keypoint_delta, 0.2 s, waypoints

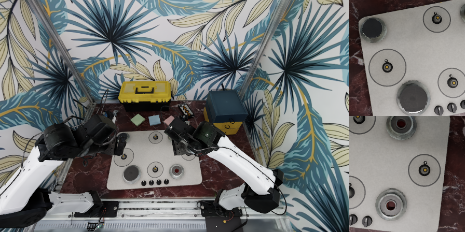R 54 590 312, -6 89 46, 98 -3 20, 72. L -241 549 299, 8 84 53, 99 0 -16, 94. Camera 888, 1 78 62, 100 -1 0

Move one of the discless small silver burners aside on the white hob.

R505550495485501468463504506
